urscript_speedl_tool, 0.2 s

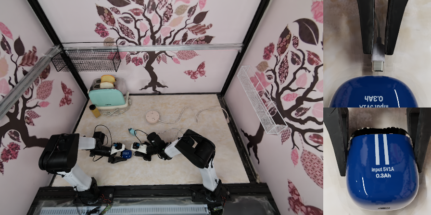R -164 843 336, -87 50 0, -1 -2 100, 9. L -238 856 335, 84 55 5, 6 -1 -100, 56. Camera 869, -1 77 64, 100 1 0

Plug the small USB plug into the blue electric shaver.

speedl(in_tool([0.010, 0.005, 0.008, 0.00, 0.00, 0.00]), a=5) # right
rq_move(255) # right
speedl(in_tool([0.000, 0.000, 0.000, 0.00, 0.00, 0.00]), a=5) # left
rq_move(210) # left
